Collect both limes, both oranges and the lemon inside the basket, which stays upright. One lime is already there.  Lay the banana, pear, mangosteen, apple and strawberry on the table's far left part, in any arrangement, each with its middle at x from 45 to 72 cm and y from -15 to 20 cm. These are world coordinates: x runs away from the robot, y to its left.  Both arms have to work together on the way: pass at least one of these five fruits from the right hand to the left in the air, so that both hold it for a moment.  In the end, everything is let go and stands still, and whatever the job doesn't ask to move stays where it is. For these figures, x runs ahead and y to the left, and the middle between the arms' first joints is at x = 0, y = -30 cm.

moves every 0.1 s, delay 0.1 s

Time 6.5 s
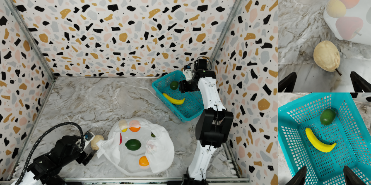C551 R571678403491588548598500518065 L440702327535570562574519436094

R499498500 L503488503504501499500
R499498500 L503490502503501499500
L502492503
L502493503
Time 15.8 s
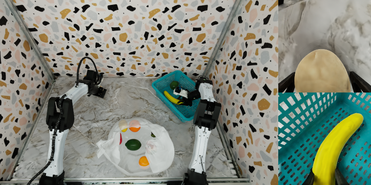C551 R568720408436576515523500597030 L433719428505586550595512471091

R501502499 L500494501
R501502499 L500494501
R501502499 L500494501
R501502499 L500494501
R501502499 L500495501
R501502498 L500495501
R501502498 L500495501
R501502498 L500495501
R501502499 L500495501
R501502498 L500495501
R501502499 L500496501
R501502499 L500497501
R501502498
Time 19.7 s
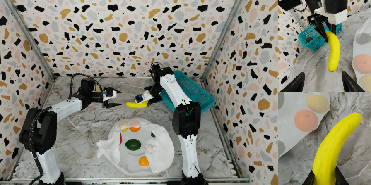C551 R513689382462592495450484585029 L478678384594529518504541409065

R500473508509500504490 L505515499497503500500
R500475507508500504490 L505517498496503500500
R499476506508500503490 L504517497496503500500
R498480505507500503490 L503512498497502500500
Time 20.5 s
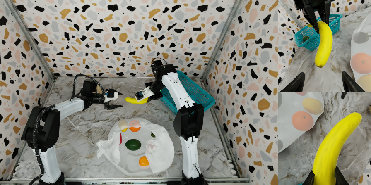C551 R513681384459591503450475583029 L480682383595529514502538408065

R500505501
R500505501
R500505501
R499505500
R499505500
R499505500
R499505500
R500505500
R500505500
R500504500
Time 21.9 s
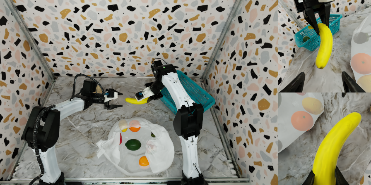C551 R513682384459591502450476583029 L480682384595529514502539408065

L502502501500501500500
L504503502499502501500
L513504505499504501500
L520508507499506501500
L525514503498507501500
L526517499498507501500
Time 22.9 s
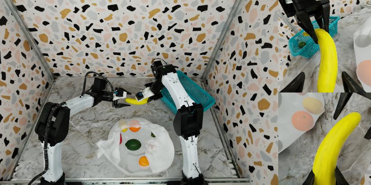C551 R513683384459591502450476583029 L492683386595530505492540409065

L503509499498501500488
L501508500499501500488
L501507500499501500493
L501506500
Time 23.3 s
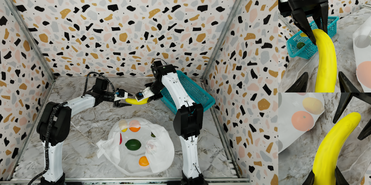C551 R513683384459591502450476583029 L493684385595530504491539408053

L500505500
L500505500
L500505500499501500462
L500503500500500500462
L500501500500500500481
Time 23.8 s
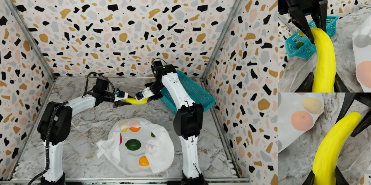C551 R513683384459591502450475583029 L493686385595530503491539408028

R500499499 L500499501500499500493
L499500501500499500493
L499499501500499500493
hold
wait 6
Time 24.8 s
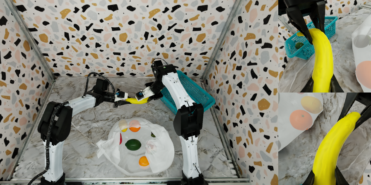C551 R513683385459591503450475583029 L494686385596529502490539408022

hold
hold
hold
R500500499499500500536
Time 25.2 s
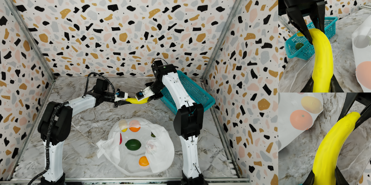C551 R513682385459591503450475583029 L494685385596529502490539408022

R500500499500500500536
R500500500500500500523
R499501503 L500499498
R499501503 L501498497
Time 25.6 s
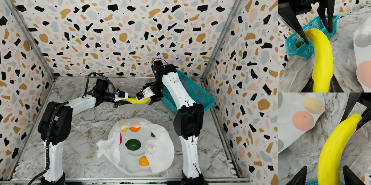C551 R513682384459591502450476584063 L494686386595530504492538408022

R499501503 L500498497
R501496503502501501500 L500498498
R504491503503501501500 L500498498
R505483496504504502500 L493498498500500500490
R506476490506507502500 L486498499499498500490
R500480477504514502500 L466499510498490501504
R493486470503519503500 L447496523498483502500
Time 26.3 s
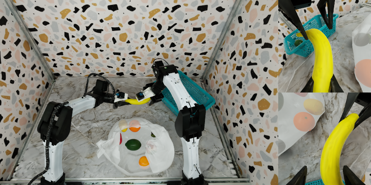C551 R514680381459591503454476585063 L492688385595531505492536407022

R489497470502522503500 L427493541498469503500
R485505474502522503500 L416491554498458504490
R486509478502522503510 L411491556497451503490
R488510479503523504510 L411489557497447501504
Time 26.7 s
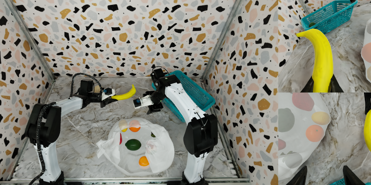C551 R511680366458590507470478593065 L468690395588536531520531407022

R488508478504522505512 L411489553498446497500
R487506478505522506507 L410489551500446495500
R486505479505521508510 L409488549502447492500
R485507480505520509507 L407486548504448490500
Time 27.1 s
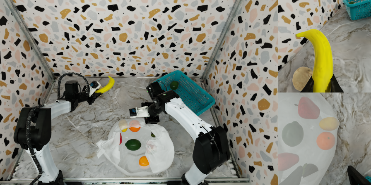C551 R507685353457589513487480597080 L442691408562541567563525426022

R486509479504519510510 L408488546507450488500
R485509478504518511506 L409495544508451486500
R486510479503515510505 L418511539506456486500
R487510480503513509500 L426524535504461487500
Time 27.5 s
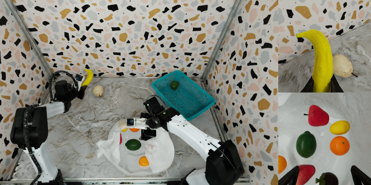C551 R504691340453587517502482598091 L415690420528535590591519464022

R490511485503509507500 L445527529503470490500
R492512488502507505500 L460522525505477493500
R495510495502504502500 L479515517504487496500
R497508499503502500500 L491512512503494499500
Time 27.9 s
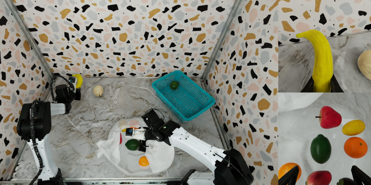C551 R502697330450585517509486599093 L401705425506539592599509489022

R498503504504501500500 L495502511504497500500
R499501506505501500500 L495495511505497501500
R499499508505501501500 L495493511506497501500
R499499508505501501500 L494492511506497501500
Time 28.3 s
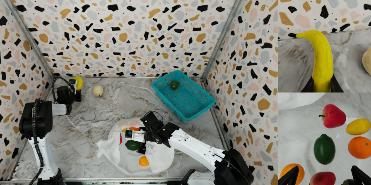C551 R501698329451586516509487599093 L401708425505541591599508491021

R499499508505501501500 L494492511506497501500
R499499508505501501500 L494493511505497501500
R499498507504501501500 L495494509505497501500
R499498505503501501500 L496496505503498500500
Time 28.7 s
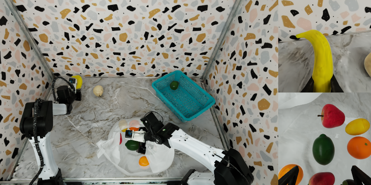C551 R501698329451585517509485598093 L400707427504538592599509492021

R499498503 L498498502
hold
hold
hold
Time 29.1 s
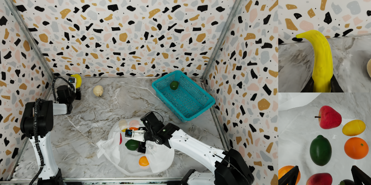C551 R501698331450584520510483598093 L399706428502536593599509494021

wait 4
R499505500498500498500 L500503500
R499510501497500497500 L500506500
R495523503493499493500 L500513500497500500500
R492534505490499490500 L501519500496500500500
R488537505489498489500 L501523500496500500500
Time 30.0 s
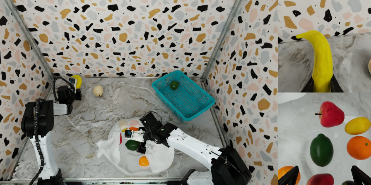C551 R501702331454587516509487599093 L399709428502537593599508494021

R485533505490497491500 L500526499495500500500
R485524504493497493500 L499524498495500500500
R486521503494497495500 L499518499497500500500
R489514502496498496500 L500510500
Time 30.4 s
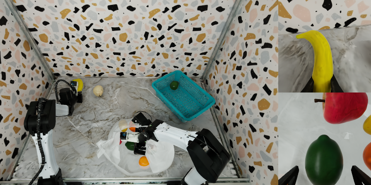C551 R498714331464593505506497600093 L399717428503542591600508494021

R492510503497499497500 L500507500499500500500
R494504502498499499489 L500502500
R496502502499499499489
R496501501499499499493
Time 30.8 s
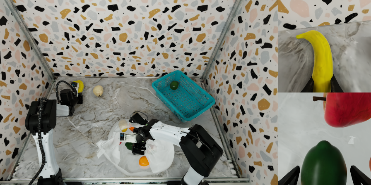C551 R496717331466594502505500600086 L400719427503543590600507493021

R497501501
R497501501
R497501501
R498500500499499500463 L500499500500500500540
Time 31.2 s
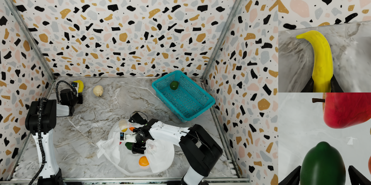C551 R496717332466594502505499600082 L400719427503543590600507493021

R500498499500500500463 L500499500500500500540
R501498498500500500481 L500499500500500500526
R501498498500500500492
R501498498500500500492
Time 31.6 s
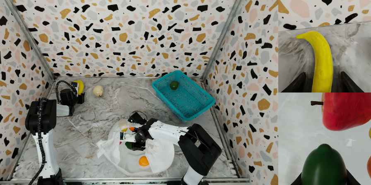C551 R495717332466594502504499600053 L399719428503543590600507493062

R501498499500500500492
R501498499
R501498499
R501498499
R501498500
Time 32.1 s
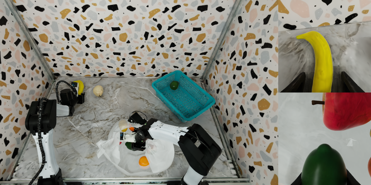C551 R495717332466594502504500600053 L399719428503543590600507493063

R500498500
R500498500
R500498500
hold
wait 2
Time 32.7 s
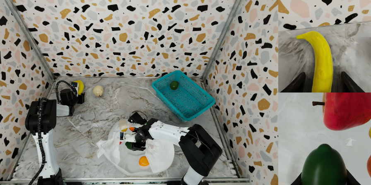C551 R495716332466594502504499600053 L399719428503543590600507493063

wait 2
R501495500501500501490 L500495496
R500489500503500503490 L500489492
R501472500507500507490 L503481476498499498500
R503459500510501510490 L506473461496498497500
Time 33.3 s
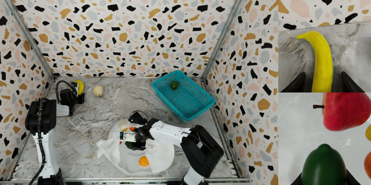C551 R495714332464593504504497600053 L400719426503543590600507494063

R516455513509508509490 L520475442488496492500
R527458528507514507490 L531482431481495489500
R539471542502521503490 L544494424474494486506
R541477549499524500490 L549506420470493485506
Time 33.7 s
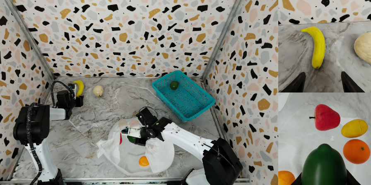C551 R500699337455588517513487598053 L405709410503551586600500497064

R539478553498524500490 L546511421469492487507
R538479556497523499490 L542513421469491490505
R539486557495522498490 L539512423470492493507
R540490557494522498490 L538510424470492496505
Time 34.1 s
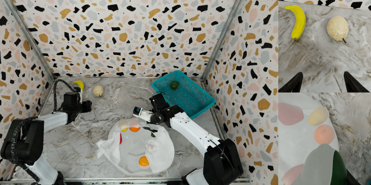C551 R513690354461587529539487591053 L422704391508567574599487501073

R541492556494521499490 L535510424471493499506
R541492556494520499490 L534509424471494502500
R541492557495519499490 L532503428473495505506
R541493558495518500490 L530497432475496507505
